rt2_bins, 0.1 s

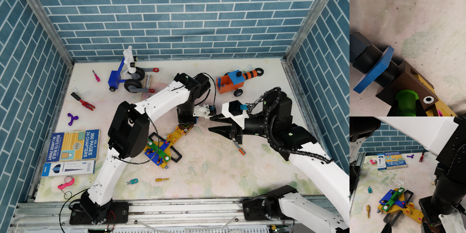R 220 -87 245, 21 94 -27, 98 -20 6, 32. L 333 -12 53, 0 0 -100, -100 -9 0, 19. Camera -100 31 833, 51 0 -86, -2 -100 -1

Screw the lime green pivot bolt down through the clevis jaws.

0 128 128 128 128 128 128 165 128 128 128 128 128 127 240
